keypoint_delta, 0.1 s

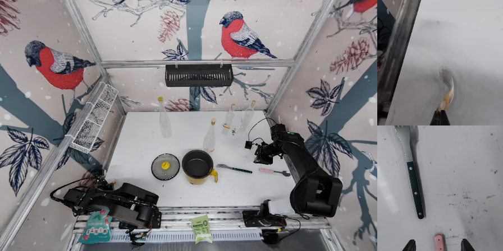R 369 752 397, -26 95 16, 35 -6 93, 45. L -411 813 262, -12 78 62, 98 -1 20, 2. Camera 879, 0 77 64, 100 0 0

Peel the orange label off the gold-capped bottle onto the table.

R557518495541504467518513465 L500500500496500499504500501
